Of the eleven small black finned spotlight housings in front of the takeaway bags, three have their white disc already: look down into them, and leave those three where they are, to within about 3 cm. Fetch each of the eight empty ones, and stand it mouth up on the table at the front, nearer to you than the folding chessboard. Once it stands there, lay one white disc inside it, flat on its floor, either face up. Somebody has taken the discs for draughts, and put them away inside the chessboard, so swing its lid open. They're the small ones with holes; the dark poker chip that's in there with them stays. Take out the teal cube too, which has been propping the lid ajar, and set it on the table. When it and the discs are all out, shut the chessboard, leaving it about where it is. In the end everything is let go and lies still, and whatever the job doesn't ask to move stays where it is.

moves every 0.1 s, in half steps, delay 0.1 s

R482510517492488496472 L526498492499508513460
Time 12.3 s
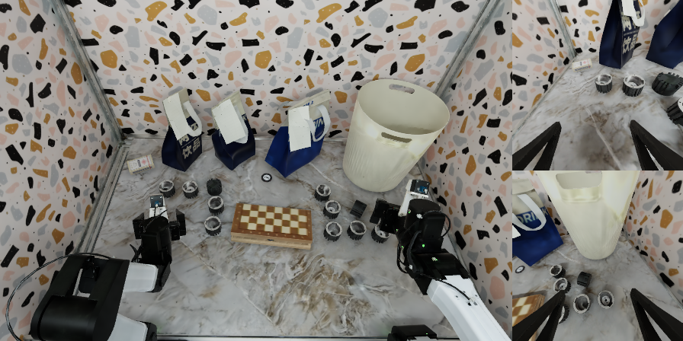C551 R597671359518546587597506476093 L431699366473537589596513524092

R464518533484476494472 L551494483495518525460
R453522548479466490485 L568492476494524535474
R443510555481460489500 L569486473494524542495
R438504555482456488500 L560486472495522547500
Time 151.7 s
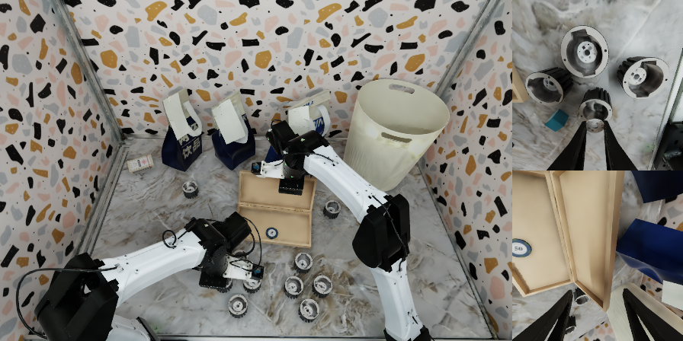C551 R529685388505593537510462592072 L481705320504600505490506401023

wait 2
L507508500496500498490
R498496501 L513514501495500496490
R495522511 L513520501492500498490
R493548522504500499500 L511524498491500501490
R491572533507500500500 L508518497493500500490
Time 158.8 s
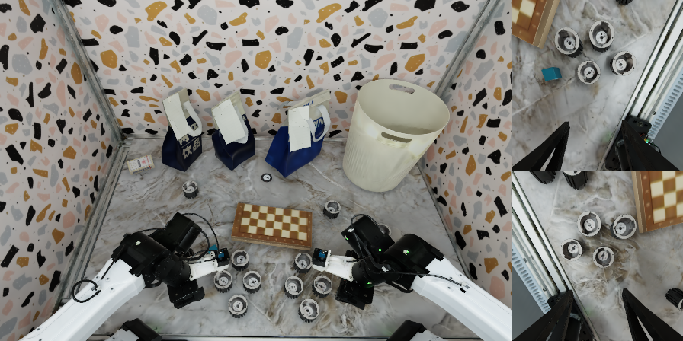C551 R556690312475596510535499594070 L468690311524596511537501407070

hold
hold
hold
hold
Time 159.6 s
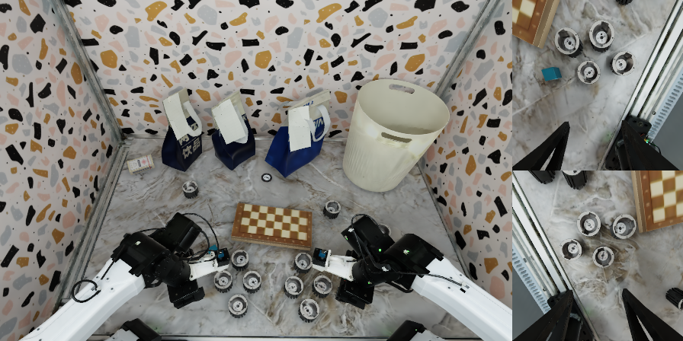C551 R556690312475596510535499594070 L468690311524596511537501407070

hold
hold
hold
hold
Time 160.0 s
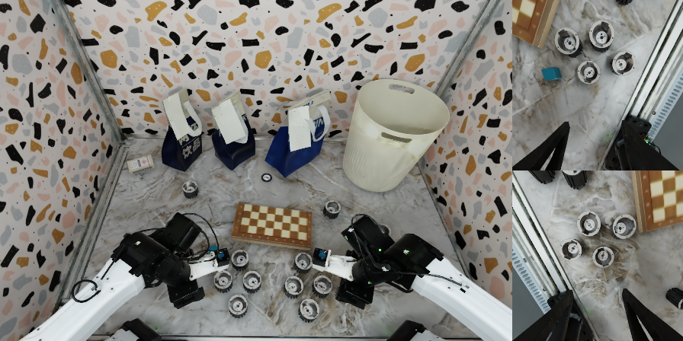C551 R556690312475596510535499594070 L468690311524596511537501407070

done
